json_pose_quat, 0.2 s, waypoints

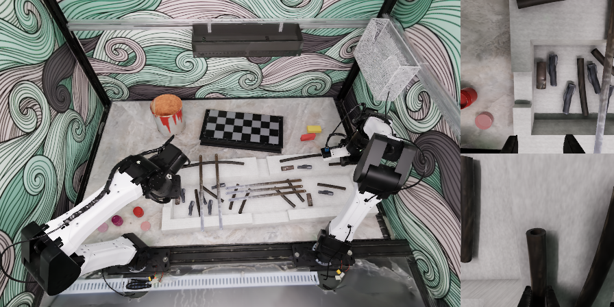R 322 -446 72, 0 3 -100, 100 2 0, 9. L 183 198 156, 28 1 -96, 4 -100 0, 35. Camera -180 21 918, 55 -3 -83, -4 -100 1
{"right": {"position": [0.322, -0.446, 0.072], "rotation": [0.012, -0.701, -0.713, -0.009], "gripper": 0.009}, "left": {"position": [0.183, 0.198, 0.156], "rotation": [0.001, -0.990, -0.022, -0.143], "gripper": 0.035}}

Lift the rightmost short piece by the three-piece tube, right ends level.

{"right": {"position": [0.324, -0.449, 0.071], "rotation": [0.006, -0.696, -0.718, -0.009], "gripper": 0.000}, "left": {"gripper": 0.036}}
